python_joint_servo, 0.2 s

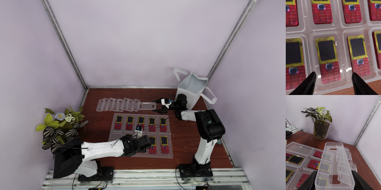R joints 12 108 54 55 -77 -17, 364 -61 206, 2 100 -2, 96 -1 29, 54. L joints -70 80 44 -31 -20 -56, 154 40 80, 45 -24 -86, -22 -96 16, 62. Camera -127 56 903, 65 -5 -76, -4 -100 3
right.servo_j([0.215, 1.891, 0.935, 0.954, -1.350, -0.303])
right.gripper.move(0.054)
left.servo_j([-1.220, 1.390, 0.774, -0.533, -0.353, -0.971])
left.gripper.move(0.062)

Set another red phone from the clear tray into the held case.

right.servo_j([0.195, 1.844, 0.938, 0.909, -1.364, -0.188])
right.gripper.move(0.013)
left.servo_j([-1.233, 1.465, 0.786, -0.532, -0.441, -1.120])
